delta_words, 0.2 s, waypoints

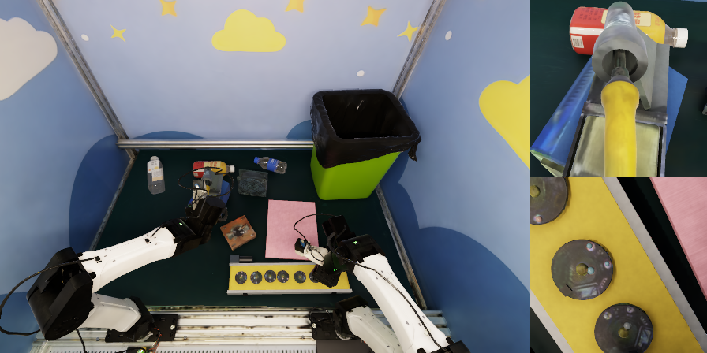R 178 778 262, -23 97 12, 49 1 87, 54. L -194 709 465, -14 49 86, 99 1 15, 14. Camera 879, 1 77 64, 100 -1 0

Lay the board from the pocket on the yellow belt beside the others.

R right 0 tipaway 0 open 1 L right 1 up 1 away 4 tipaway 0 close 14
